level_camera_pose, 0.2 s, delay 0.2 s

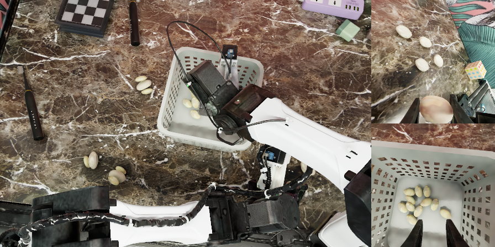R 76 774 338, 2 83 56, 99 4 -9, 29. L 219 778 128, 70 56 44, 71 -58 -40, 37. Camera 883, -1 94 33, 100 1 0
R519694334502583556599504491029 L555694282570556544571442460037

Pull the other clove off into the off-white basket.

R519676328485584553599513506029 L559699297562560551578461451000
